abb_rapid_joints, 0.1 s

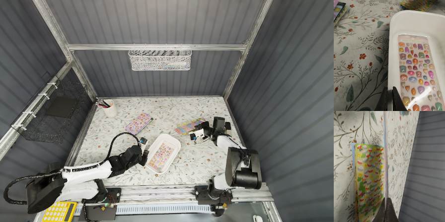R joints -8 83 38 3 -36 -111, 367 -255 103, 67 50 -55, 52 22 83, 2. L joints -55 70 24 4 -13 -19, 215 68 66, 60 -46 -65, -53 -84 10, 6. Camera -126 -47 876, 64 -1 -77, -2 -100 0
T_ROB_R: MoveAbsJ [-8.0,83.0,37.7,2.7,-35.9,-111.1], vmax, fine, tool0;
T_ROB_R: g_MoveTo 2.1;
T_ROB_L: MoveAbsJ [-54.7,69.6,23.7,3.9,-13.1,-19.0], vmax, fine, tool0;
T_ROB_L: g_MoveTo 6.3;

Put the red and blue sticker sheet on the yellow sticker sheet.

T_ROB_R: MoveAbsJ [-11.2,89.1,37.1,14.7,-37.9,-107.4], vmax, fine, tool0;
T_ROB_R: g_MoveTo 0.0;
T_ROB_L: g_MoveTo 0.0;
